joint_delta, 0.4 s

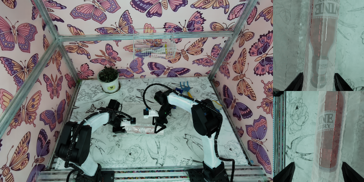R joints 30 123 92 -73 -36 -59, 259 -40 67, -46 43 -78, 87 2 -50, 79. L joints -17 93 52 -38 23 72, 271 149 45, 6 -43 -90, -100 1 -7, 54. Camera -121 65 889, 64 0 -77, -2 -100 -2

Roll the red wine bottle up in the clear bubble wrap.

R530332322740628560501 L515565556368528510497
